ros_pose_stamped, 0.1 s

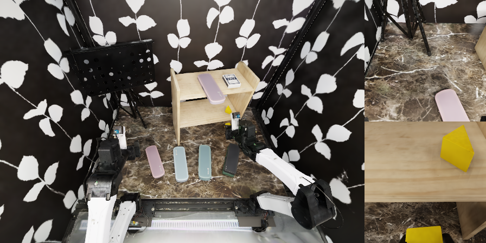R 380 -201 215, 88 15 -45, 17 -99 0, 27. L 214 319 301, 86 8 -51, 8 -100 -2, 90. Camera -138 79 887, 64 -2 -77, -1 -100 1
right_pose: {position: {x: 0.3803, y: -0.2008, z: 0.2154}, orientation: {x: -0.847, y: -0.073, z: -0.524, w: 0.046}}
right_gripper: {position: 0.0274}
left_pose: {position: {x: 0.2137, y: 0.3193, z: 0.3008}, orientation: {x: -0.867, y: -0.029, z: -0.496, w: 0.031}}
left_gripper: {position: 0.0898}

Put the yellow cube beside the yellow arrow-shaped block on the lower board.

right_pose: {position: {x: 0.3728, y: -0.1760, z: 0.2582}, orientation: {x: -0.832, y: -0.076, z: -0.548, w: 0.051}}
right_gripper: {position: 0.0000}
left_pose: {position: {x: 0.2170, y: 0.3068, z: 0.3191}, orientation: {x: -0.849, y: -0.002, z: -0.528, w: 0.001}}
left_gripper: {position: 0.0903}
